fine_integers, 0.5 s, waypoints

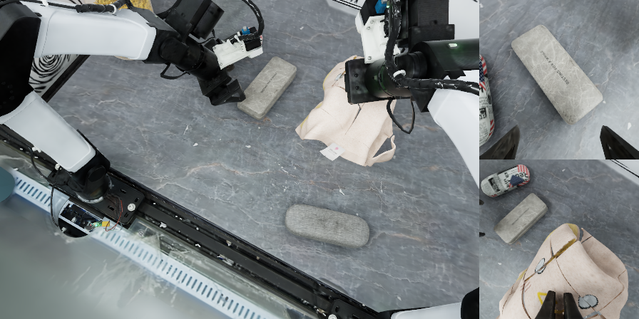R 345 -75 208, 44 34 -83, 60 -80 0, 9. L 327 160 82, 43 -42 -80, -70 -72 0, 81. Camera -91 -71 713, 38 19 -91, 47 -88 1
34514,-7538,20826,-26932,-8999,-8188,892,32735,15953,8197,25716,-10444,8551,8065

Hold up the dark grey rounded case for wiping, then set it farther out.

31910,-14459,21517,-28366,-5670,-9072,0,26734,9690,9170,24162,-12147,8625,8580
